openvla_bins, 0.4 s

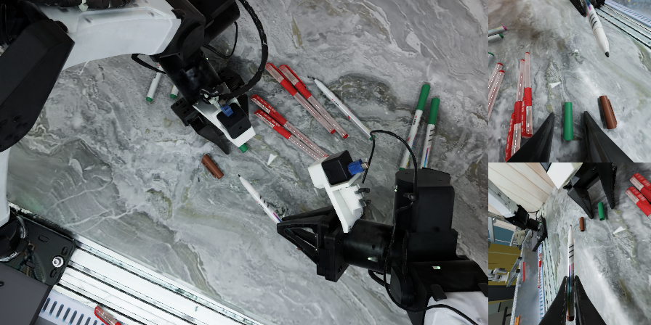R 60 87 666, -84 -13 53, 54 -34 77, 9. L -14 -39 746, 48 70 53, -79 60 -8, 40. Camera 746, 0 -14 -99

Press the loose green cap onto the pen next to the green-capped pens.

128 128 128 128 128 128 0 130 124 119 133 132 127 0
